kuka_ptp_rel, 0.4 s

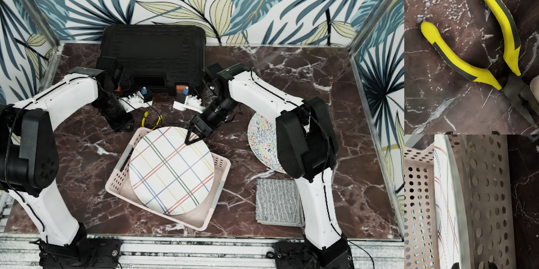R joints 31 131 105 -69 -48 -26, 299 27 92, -44 63 -64, 62 -30 -72, 20. L joints -9 111 78 -53 7 44, 362 226 52, 4 -14 -99, -81 -59 6, 29. Camera -27 -10 800, 44 0 -90, 2 -100 0

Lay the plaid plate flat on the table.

R: PTP_REL {A1 0.13, A2 -0.58, A3 -0.48, A4 0.42, A5 0.21, A6 0.31}
R: GRIP(19.9)
L: PTP_REL {A1 -3.81, A2 3.10, A3 5.95, A4 -2.00, A5 -3.25, A6 -19.60}
L: GRIP(28.5)
